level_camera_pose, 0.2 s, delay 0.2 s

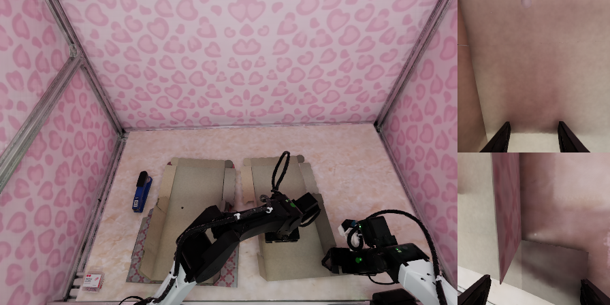R 287 866 258, -37 90 22, 93 37 4, 85. L 118 880 355, 0 98 18, 100 0 4, 48. Camera 897, -4 78 63, 100 5 0
R572716315463590522593537504085 L530720339500598518600500504048

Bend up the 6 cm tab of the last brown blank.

R565706314454586522588547504086 L529723339497598519600502504049
